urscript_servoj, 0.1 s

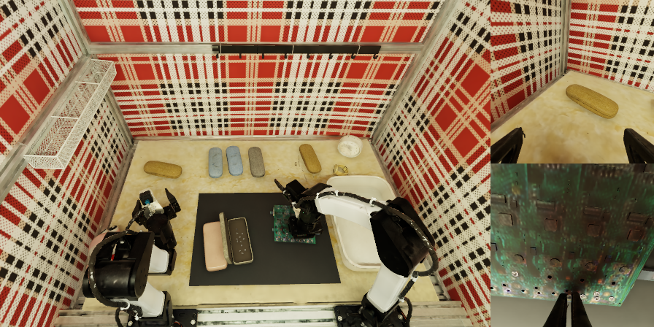R joints 33 103 65 -54 0 29, 250 -138 30, -4 -1 -100, 7 -100 1, 3. L joints -1 89 10 76 -26 -5, 349 369 137, 91 40 -7, 41 -91 8, 92. Camera -128 80 895, 64 -3 -77, -2 -100 1
servoj([0.5721, 1.7975, 1.1317, -0.9404, -0.0034, 0.5039]) # right
rq_move(246) # right
servoj([-0.0132, 1.5598, 0.1694, 1.3239, -0.4550, -0.0918]) # left
rq_move(0) # left

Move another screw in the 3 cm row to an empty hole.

servoj([0.5727, 1.7497, 1.1277, -0.9574, 0.0023, 0.5055]) # right
rq_move(255) # right
